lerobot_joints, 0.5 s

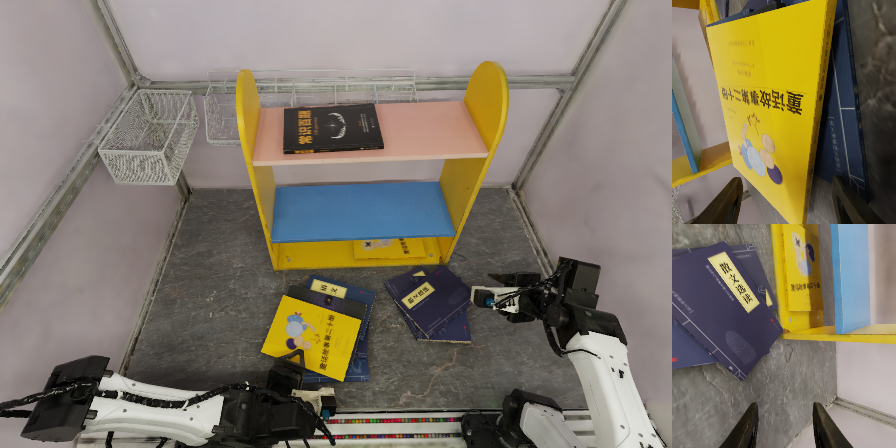R joints -16 50 39 -38 -31 -99, 262 -290 173, 70 34 -63, 69 -8 72, 39. L joints -90 43 9 -27 -54 34, 130 157 53, 79 -29 -54, -51 19 -84, 64. Camera -134 71 872, 64 -1 -77, -2 -100 0
{"right_j1.pos": -16.3, "right_j2.pos": 49.7, "right_j3.pos": 38.9, "right_j4.pos": -37.6, "right_j5.pos": -31.1, "right_j6.pos": -98.8, "right_grip.pos": 42, "left_j1.pos": -89.9, "left_j2.pos": 43.5, "left_j3.pos": 8.6, "left_j4.pos": -27.1, "left_j5.pos": -53.7, "left_j6.pos": 33.6, "left_grip.pos": 69}

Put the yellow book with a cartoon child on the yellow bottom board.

{"right_j1.pos": -16.2, "right_j2.pos": 49.7, "right_j3.pos": 38.9, "right_j4.pos": -37.6, "right_j5.pos": -31.1, "right_j6.pos": -98.7, "right_grip.pos": 43, "left_j1.pos": -76.2, "left_j2.pos": 47.6, "left_j3.pos": 5.5, "left_j4.pos": -7.3, "left_j5.pos": -45.2, "left_j6.pos": 51.1, "left_grip.pos": 70}
